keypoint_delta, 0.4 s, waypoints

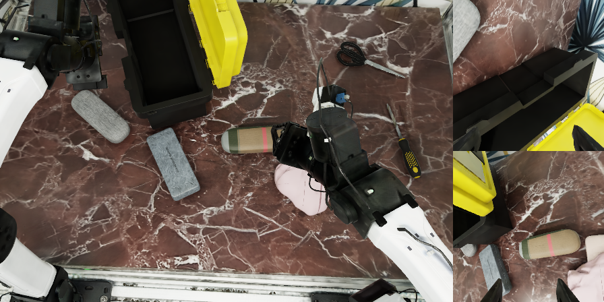R 109 694 282, -33 68 66, 86 50 -8, 51. L -259 689 454, 6 83 55, -8 -55 83, 86. Camera 891, -1 94 34, 100 1 0

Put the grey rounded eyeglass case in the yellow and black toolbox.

R560474487512542473534511487 L494572485426545453413495419
